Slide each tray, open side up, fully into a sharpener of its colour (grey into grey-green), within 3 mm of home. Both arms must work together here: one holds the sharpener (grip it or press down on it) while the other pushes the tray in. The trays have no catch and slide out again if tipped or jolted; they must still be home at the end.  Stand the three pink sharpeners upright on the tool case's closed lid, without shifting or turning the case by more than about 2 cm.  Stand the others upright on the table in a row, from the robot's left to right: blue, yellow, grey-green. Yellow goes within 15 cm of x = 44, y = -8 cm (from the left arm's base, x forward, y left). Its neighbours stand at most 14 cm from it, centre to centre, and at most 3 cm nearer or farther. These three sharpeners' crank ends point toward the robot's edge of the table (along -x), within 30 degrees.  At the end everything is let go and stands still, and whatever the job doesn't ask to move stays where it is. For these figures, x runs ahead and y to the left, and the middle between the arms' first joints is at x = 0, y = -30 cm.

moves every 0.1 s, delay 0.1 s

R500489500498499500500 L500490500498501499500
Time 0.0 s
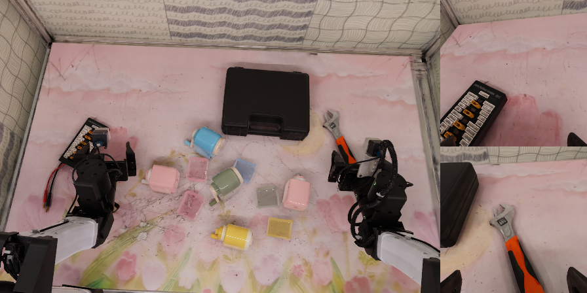C569 R587709324500544590600505498094 L433710329486544589598515508094

R500478500495497499500 L500479500496503499500
R499457501492495499500 L501461501493505498500
R499442503491493498500 L501447503492506497500
R493445493484490498500 L504447496486509496500
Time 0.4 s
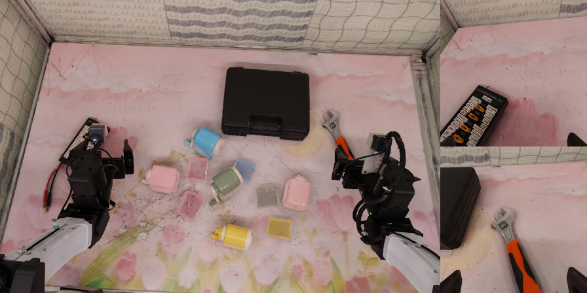C569 R588696325498546589600504500094 L432698330489544589599514506094

R488459480475488497500 L509458486478511496500
R481481465469486496500 L516477473472513496500
R477493455467486495500 L522489465469514496500
R474505446467486494500 L526501457469515497500
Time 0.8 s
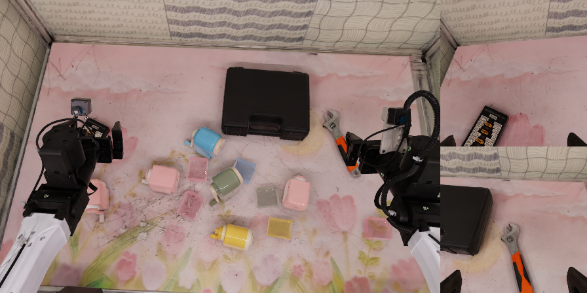C569 R585680323492560579600502508094 L435680329498556583599511494094

R470507443469485494500 L529505454470515498500
R479506455477489495500 L523506462477512498500
R482503457479490494500 L524504462480511499500
R482500458481491493500 L524501463481511499500
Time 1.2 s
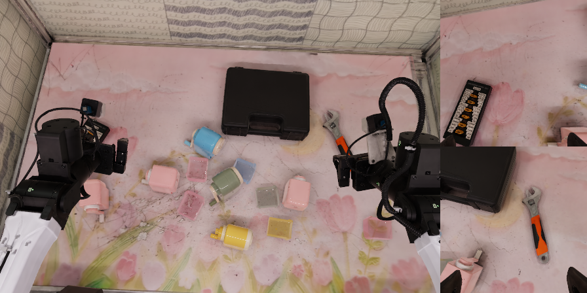C569 R576682310486579559598502520094 L441682319507574566598508481094

R484496465485492494500 L522497469485510499500
R487496470487493494500 L521494471486510499500
R493498474489495494500 L518497471486509500500
R492496478491496495500 L519498472487509500500
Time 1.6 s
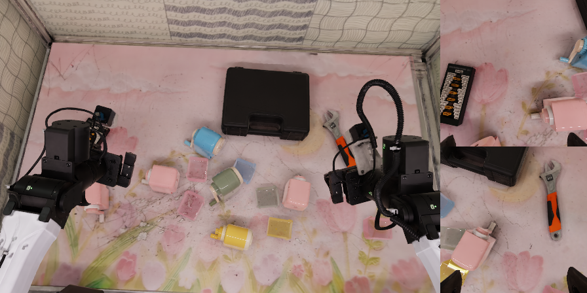C569 R571681301485587547596501528094 L447681311512583555596505471094

R494497484493497496500 L515499477489507500500
R496496488494498497500 L512500480490506500500
R498496491496498498500 L511499483491505500500
R497496493496499498500 L510498486492504499500
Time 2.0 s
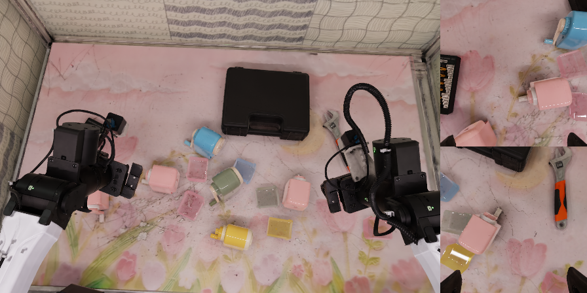C569 R569681297486590541595500531094 L451681306514588546593504465094

R497497494497499499500 L510498487493504499500
R496496495497499499500 L508498489494503499500
R498496497 L509497489494504499500
R498495498 L509497490494504499500
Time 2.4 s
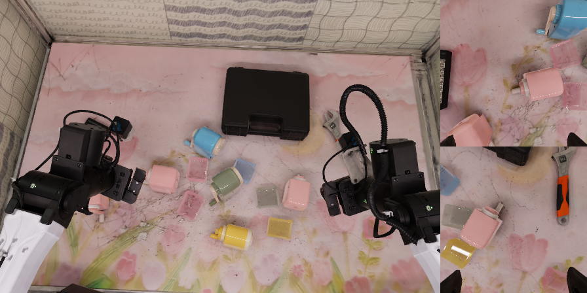C569 R568681296487591539595500532094 L452681303515590542592503462094

R498495499 L508497491495503499500
R498495499 L506498492496502499500
R498496500 L504498494497501499500
R498496500 L503497496
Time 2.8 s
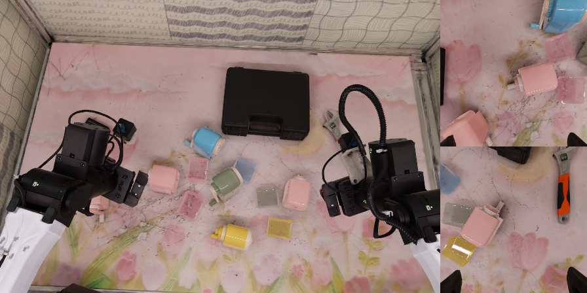C569 R568681296487592538595500533094 L454681301515591538591502459094

R499496500 L503497497
R499498500 L503496498
L503496498
L503497498
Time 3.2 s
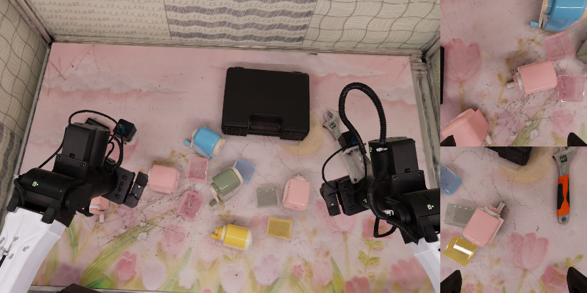C569 R568680296487592538595500532094 L454680301515591538591501459094

L503499498
L501500498
hold
hold
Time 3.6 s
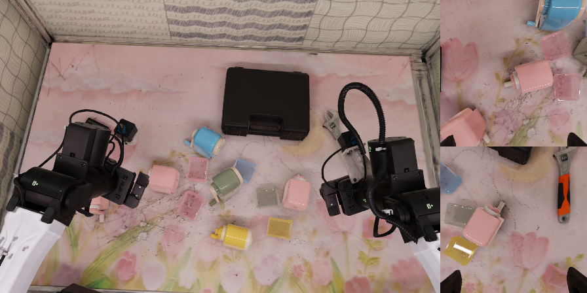C569 R568680296487592538595500532094 L455680300516592537591500459094

hold
hold
R497504500499503499482 L506501501502503500483
R494509501497506498482 L513502501504506499483
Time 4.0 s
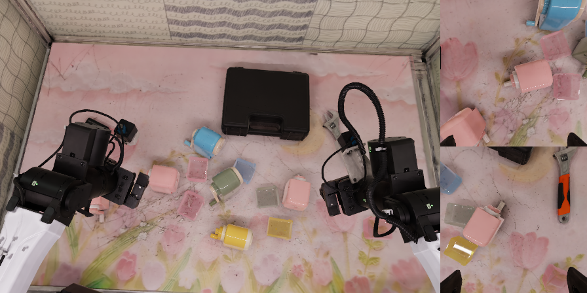C569 R568680296487592538595500532090 L455680300517592536591500459090

R490516502493511498490 L524504502506511498490
R489521503491516497500 L531506502508515496500
R487523504489521497500 L537507502510518495500
R486524503488523497500 L540505503512520494500
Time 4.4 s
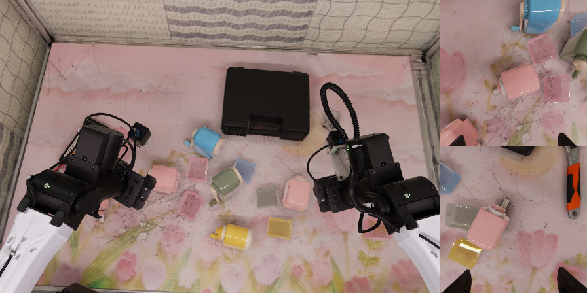C569 R563685296492595531597500525077 L462682300522590537586499449077

R487525503487525498500 L543503504514521492500
R488526501487526498500 L544502505514522491500
R488525500487526498500 L544501505514522491500
R487524499487525499500 L545500505514522490500
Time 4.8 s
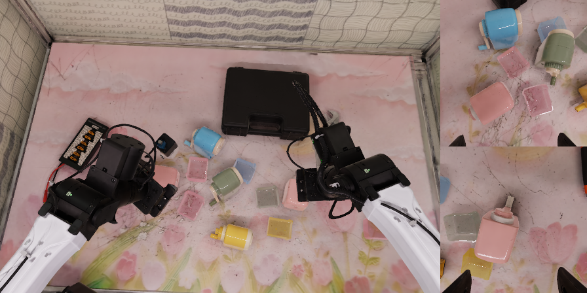C569 R556695298499599517600501501077 L476684299538584538572498431077

R490520499488522500500 L546501505513522489500
R492518497490519500500 L547504505512522489500
R494513495492514501500 L548505505511523489500
R495509494493510501500 L546505504510522489500
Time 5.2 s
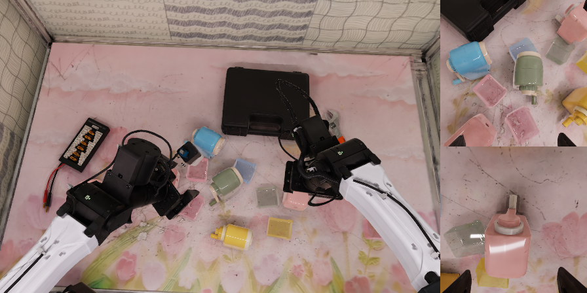C569 R553700300501600508599500484077 L487685299552578536559498419077

R497506495495507500500 L534502503508517491500
R499504495496504500500 L530501502508515491500
R501503495496502500500 L527501501507514492500
R502503494496501500500 L527503500506514492500
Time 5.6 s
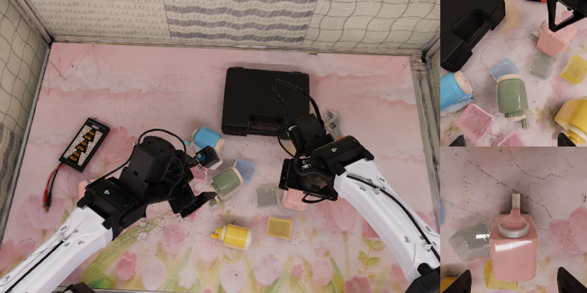C569 R551701300501600506597501478077 L498686300564570530544499410077

R502503495497501499500 L522504499505512494500
R503503495497501499500 L518502499505510495500
R502503496497501499500 L516501498505509495500
R502502496 L515502498504508495500
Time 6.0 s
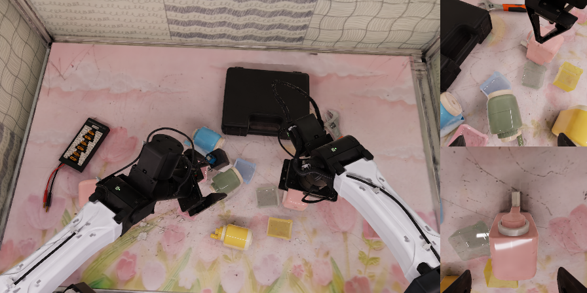C569 R552701299501600505597500477077 L504687299570567526536499407077

R502501498 L514503498504508496500
R501500499 L511503499503507496500
L511503498503507496500
L512503499503507496500
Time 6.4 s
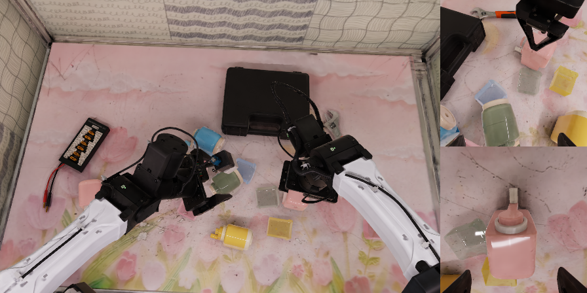C569 R552702298501600503597500477077 L506687299573565523531499405077

L510502499503506497500
L507502498503504498500
L505500499503503498500
L504499499503503498500
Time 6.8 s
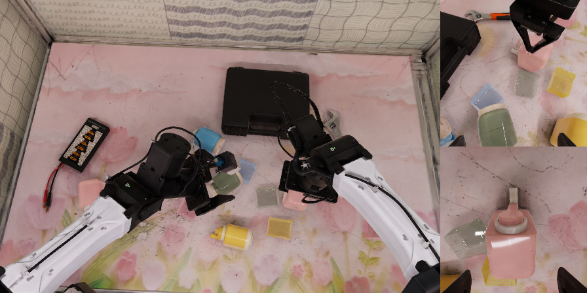C569 R552702298501600503597500477077 L508688299574564521529498404077

L503499499503503498500
L503500499503503498500
L502500499502502499500
L501502499
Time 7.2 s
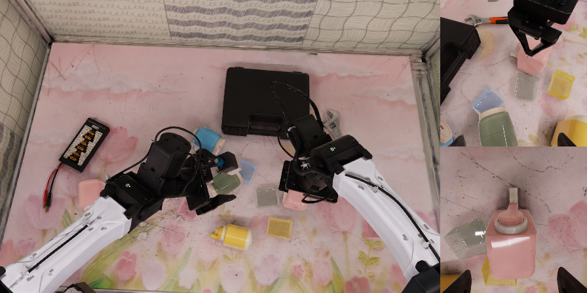C569 R552702298501600503597500477077 L509687299576562521527500404077

L500502499
L500502499
L500502499
hold
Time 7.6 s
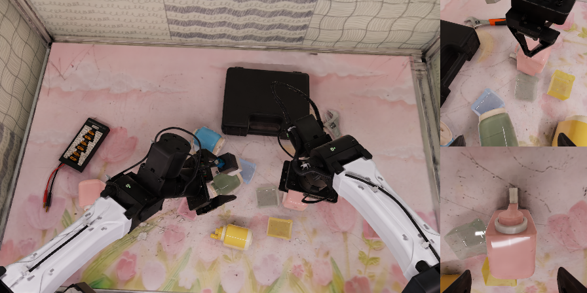C569 R552702298501600503597500477077 L509688299576562521526501403077

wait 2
R499512502 L507504503500503499500
R498525503 L515506506500506499500
R499534502 L523508510501509498500
R499538502 L528502513502511496500
R499530503 L525493514504510495500
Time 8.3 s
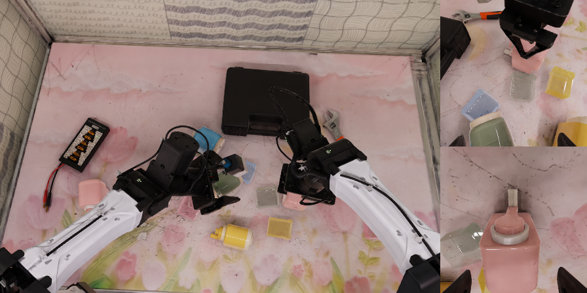C569 R552709298502600501597498477077 L514694300576564513519497402077

R498522504 L520488512505508494500
R498513504 L513487507504505495500
R498508503 L508488504503503497500
R499506501 L506490504503502498500
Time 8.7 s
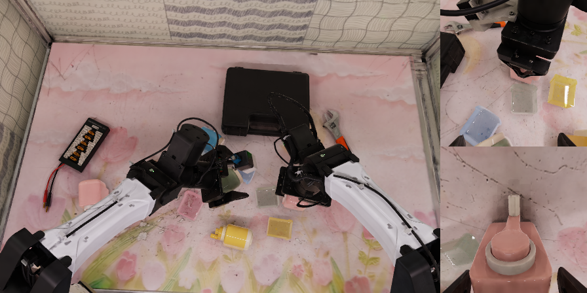C569 R551713299501600503597500477077 L518694302579561510513498401077

R500506500 L505490505502501498500
R501506499 L504492504
R501506498 L504492504
R501506498 L503493504
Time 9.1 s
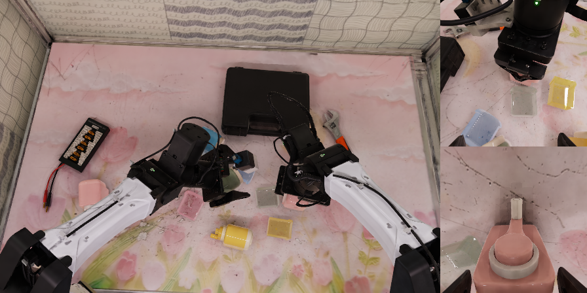C569 R551714299501600504597500477077 L518693302579560510513499401077

R501504498 L502496502
R500502499500500500460
R500500500500500500460
R500500500500500500460
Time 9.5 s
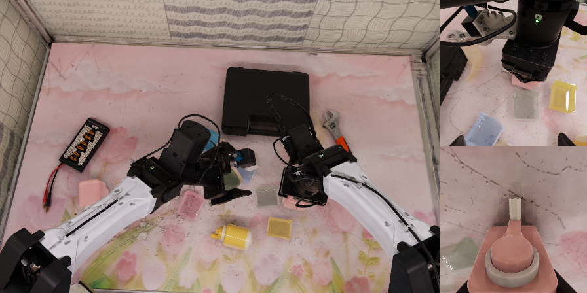C569 R551715299501600503597499477054 L519691303580559510512500401077

R501500500500500500460
R500500500500500500460
R500499500500500500460
R500491500
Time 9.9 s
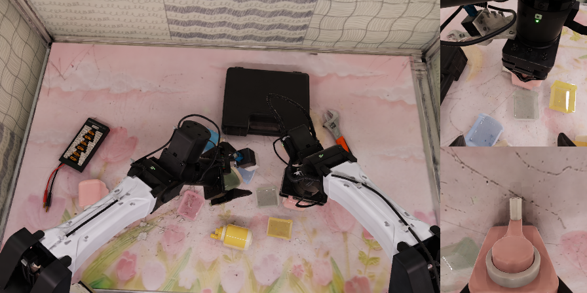C569 R551715299501600503597499477054 L519691303580559510512500401077

R500483500
R500469500
R499454502
R499456503
R500464503502491501490
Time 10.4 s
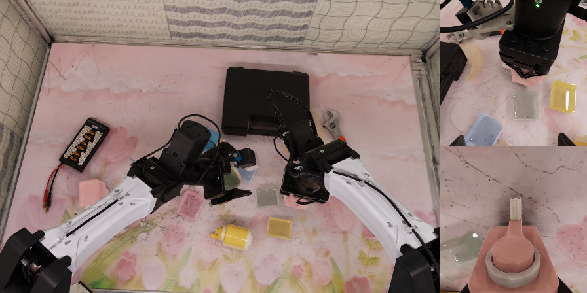C569 R551708300501600502597499477054 L519691303580559510512500401077

R502473502501483500490
R501479504501476500490
R500481508502473501490
R500485509502471501490
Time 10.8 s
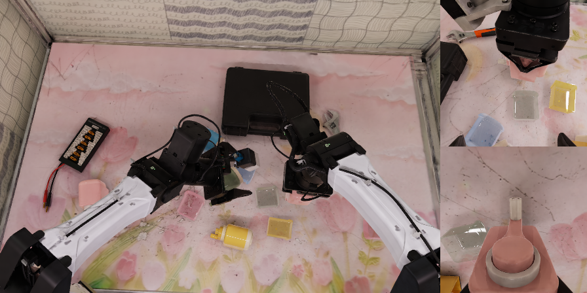C569 R551704301501600502600499493054 L519691303580559510512500401077

R500488510501470501490
R499490510501469501490
R498493511501469501490
R498493510501469501490
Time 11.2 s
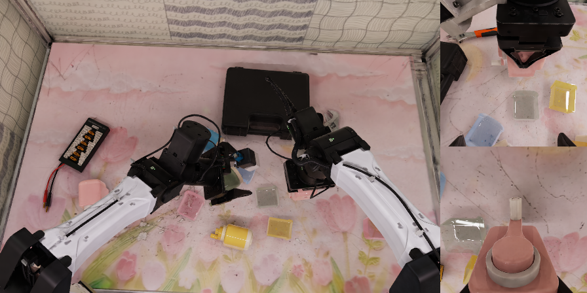C569 R552703303501600503599499516054 L519691303580559510512500401077

R497493511501469501490
R497493511501469501490
R497493511501469501490
R498495511501469501490
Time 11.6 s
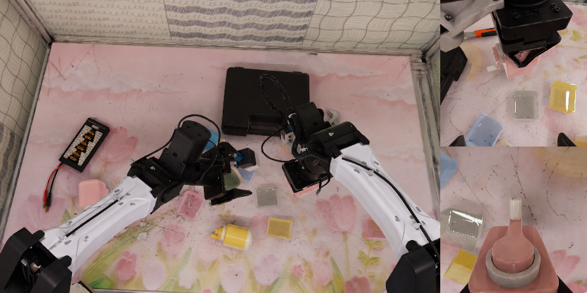C569 R552703305500600502589499546054 L519691303580559510512500401077

R498495511501469501490
R497497511501469502490
R497498511501468502490
R496499511501468502490
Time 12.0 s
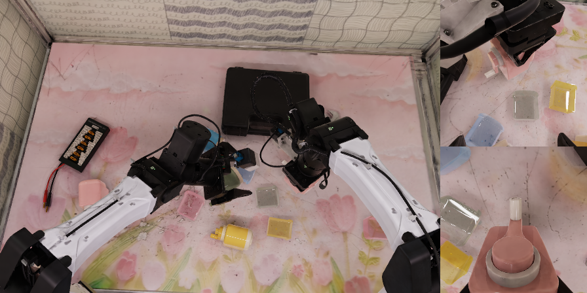C569 R552704307500600501573499569054 L519691303580559510512500401077

R496500512502468502490
R495501513502470502490
R495502513502471503490
R495502513502475503490
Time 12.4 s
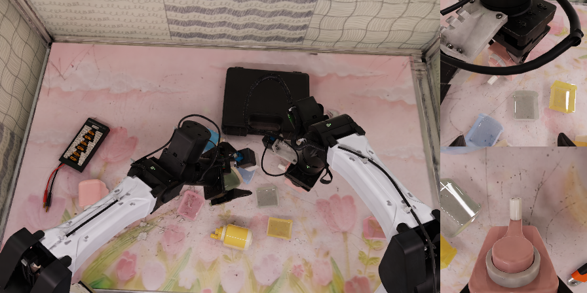C569 R553707309500600500554500584054 L519691303580559510512500401077

R495503512502477503490
R495503511502483503490
R495503509502487503490
R495503507502491503490
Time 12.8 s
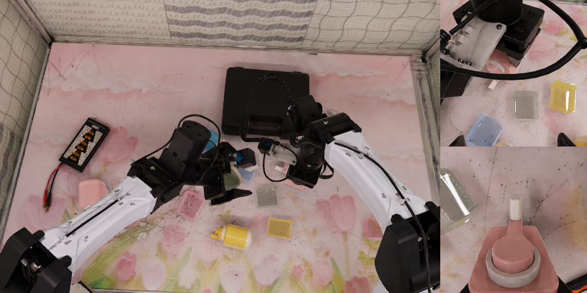C569 R553710311500600500536500593054 L519691303580559510512500401077

R496503506502494503490
R496505503501496503490
R497508501500497502490
R497508500499498502490
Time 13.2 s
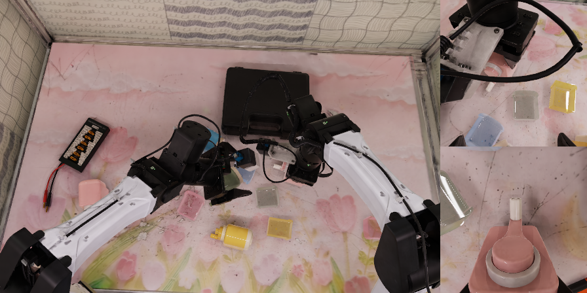C569 R552711313499600502532498595054 L519691303580559510512500401077

R497505500
R497502500
R498500500
R498499499
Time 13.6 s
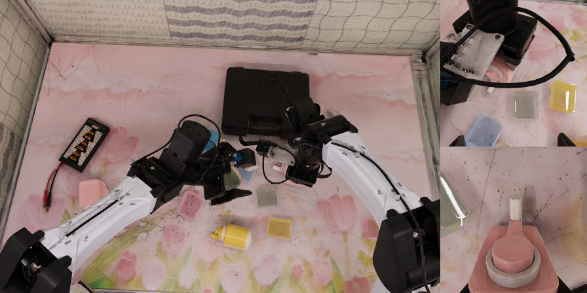C569 R552713313499600502532499595054 L519691303580559510512500401077

R498499499
R498499499
R498499499
hold
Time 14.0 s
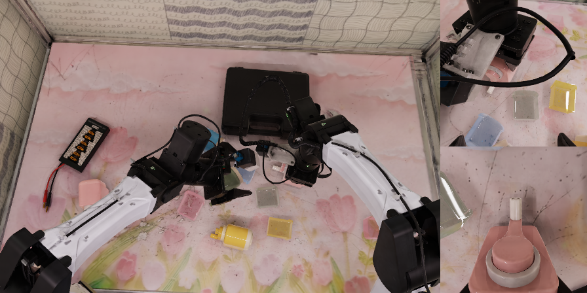C569 R552713313498600502531499595054 L519691303580559510512500401077

hold
R500502501
R500505501
R500508501
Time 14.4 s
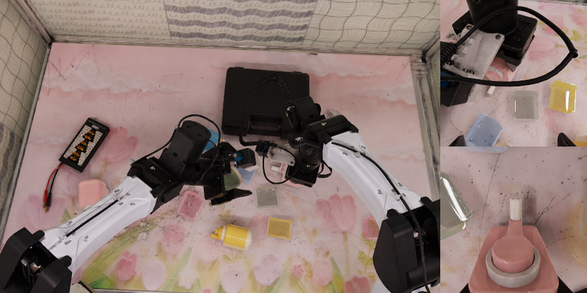C569 R552713312497600501530500595054 L519691303580559510512500401077

R500510500
R500508500
R500505500
R500502500
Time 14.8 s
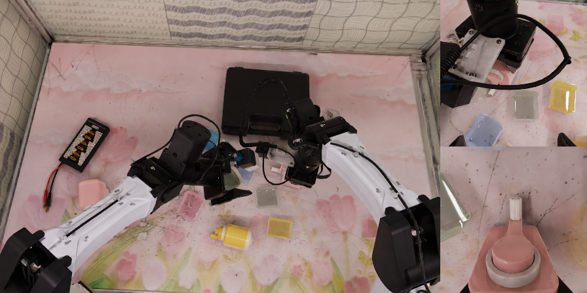C569 R552715312497600501530500595055 L519691303580559510512500401077

R500502500
R500502500
R500502500
R500501500500500500524
R500499500500500500524
R500496500500500500521
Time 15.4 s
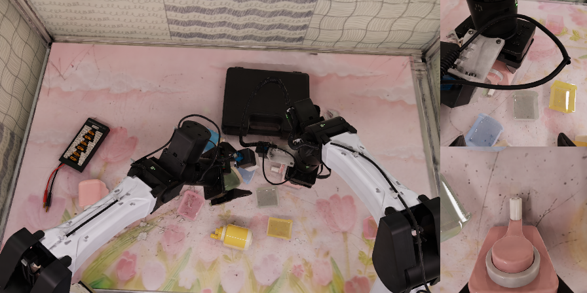C569 R552715313497600502530500595077 L519691303580559510512500401077

R500492499
R500492499
R500492500
R500492500
R500492500
R500492500
R500492500
R500492501
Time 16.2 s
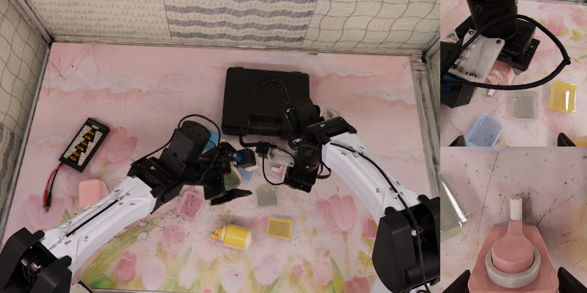C569 R552715312497600501530500595077 L519691303580559510512500401077

R499493502
R500495501
R500496501
R500497500
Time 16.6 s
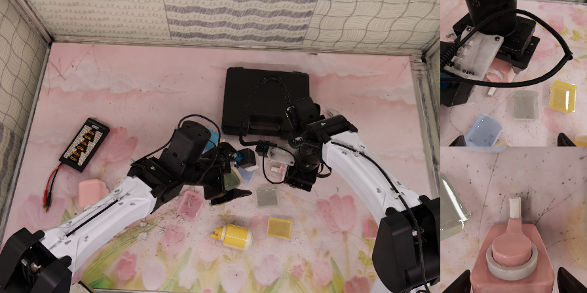C569 R552714313497600501530500595077 L519691303580559510512500401077

R500497501
R500497501
R500498501
R500498501
R500498501
hold
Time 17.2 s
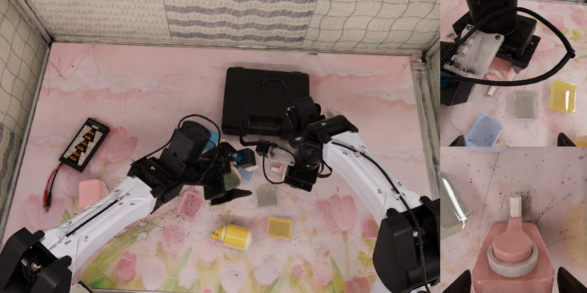C569 R552713313497600501530500595077 L519691303580559510512500401077

hold
R499486500
R499471500
R500458500
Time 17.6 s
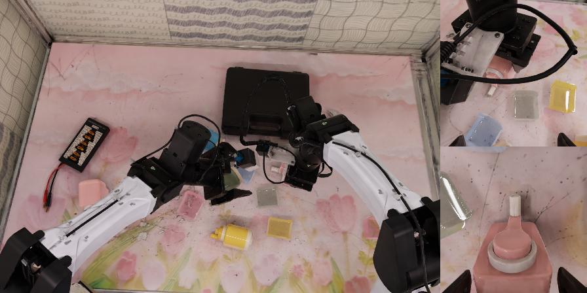C569 R552710313497600502530499595077 L519691303580559510512500401077

R502452497500502500500
R504455492498503499500
R509464486496511500500
R513471483496518502500
